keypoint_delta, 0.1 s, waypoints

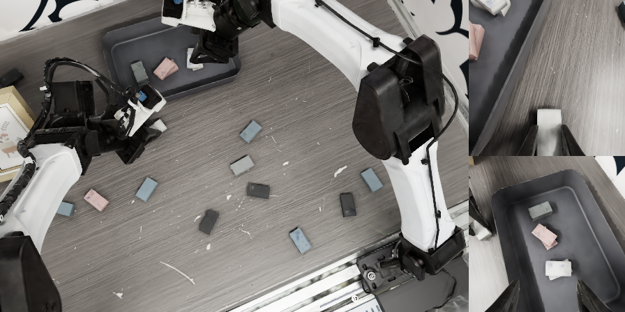R -74 656 383, -65 76 -1, 0 1 100, 55. L -171 739 238, 51 78 36, 62 -5 -78, 21. Camera 760, 0 97 24, 100 0 0

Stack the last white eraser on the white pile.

R512498476509503495499504482 L503467499490497525500494507
